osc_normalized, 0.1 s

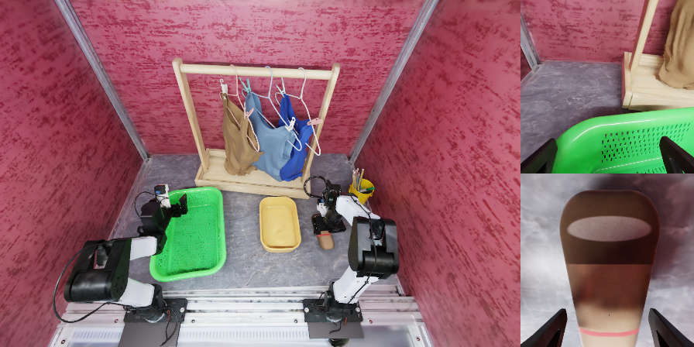R 282 -328 38, -1 0 -100, 12 -99 0, 79. L 393 314 123, 96 -2 -27, 0 -100 7, 96. Camera -120 -26 899, 64 -3 -77, 0 -100 3

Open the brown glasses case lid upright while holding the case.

[0.000, 0.000, 0.000, 0.000, 0.000, 0.000, -0.64, 0.000, 0.000, 0.000, 0.000, 0.000, 0.000, -1.00]
